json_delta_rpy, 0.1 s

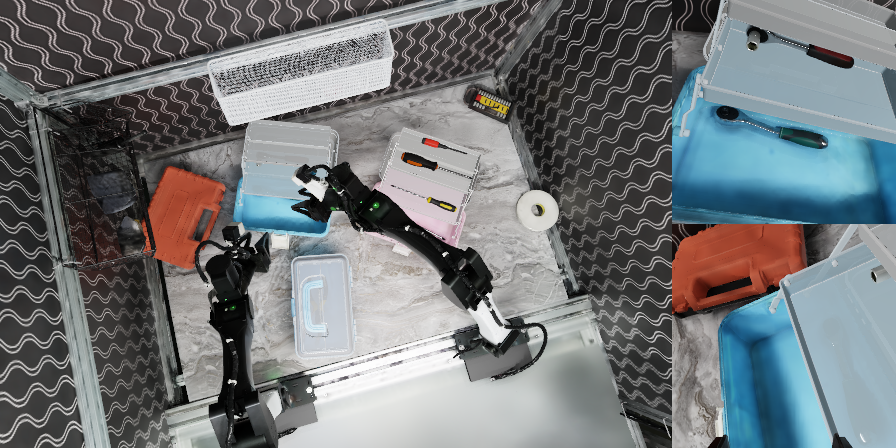R 482 110 156, 32 79 -52, 77 -54 -35, 47. L 417 241 141, 74 -42 -52, -30 -90 31, 47. Camera 212 85 1246, 17 -4 -98, -26 -97 0

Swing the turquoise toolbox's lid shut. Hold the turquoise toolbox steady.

{"right": {"position": {"x": -4.7, "y": -4.2, "z": -0.4}, "rotation": {"roll": 0.7, "pitch": 2.4, "yaw": -2.9}, "grip": 0.50}, "left": {"position": {"x": 10.6, "y": -5.3, "z": 4.6}, "rotation": {"roll": -3.2, "pitch": 1.1, "yaw": 2.0}, "grip": 0.49}}
